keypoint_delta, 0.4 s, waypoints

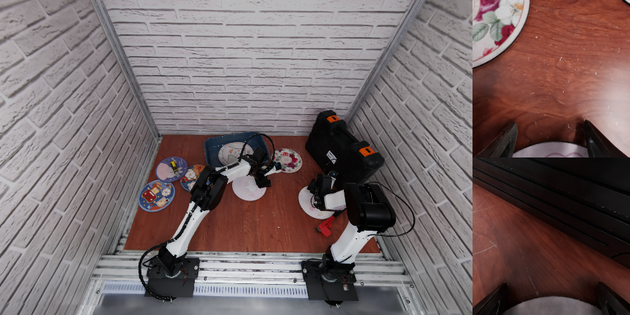R 462 873 499, 46 62 63, 81 0 -59, 90. L 171 872 545, 55 82 13, 20 2 -98, 69. Camera 886, 1 78 63, 100 -1 0

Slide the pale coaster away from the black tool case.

R498506493498512493504506487 L494507496494503488491508497
